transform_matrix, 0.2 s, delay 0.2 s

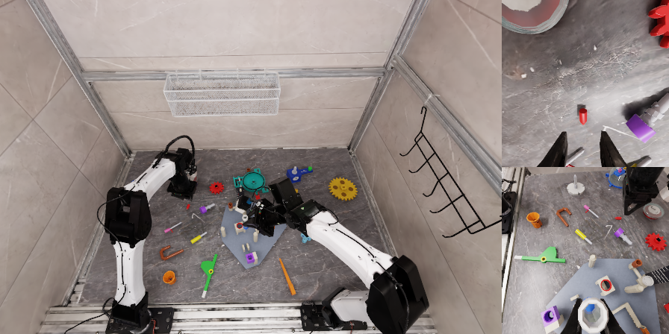R 248 -38 190, 15 76 -63, 99 -17 3, 17. L 426 216 58, 2 1 -100, -23 -97 -1, 29. Camera -104 -50 896, 64 0 -77, -2 -100 -1
right matrix: 0.082 0.985 0.150 0.248 0.627 -0.167 0.761 -0.038 0.775 0.032 -0.631 0.190; gripper: 0.017
left matrix: 0.973 -0.228 0.018 0.426 -0.228 -0.974 0.006 0.216 0.016 -0.010 -1.000 0.058; gripper: 0.029

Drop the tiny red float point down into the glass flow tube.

right matrix: 0.075 0.992 0.102 0.239 0.631 -0.126 0.766 -0.034 0.772 0.007 -0.635 0.188; gripper: 0.002
left matrix: 0.974 -0.228 0.004 0.425 -0.228 -0.974 0.004 0.217 0.003 -0.005 -1.000 0.057; gripper: 0.028
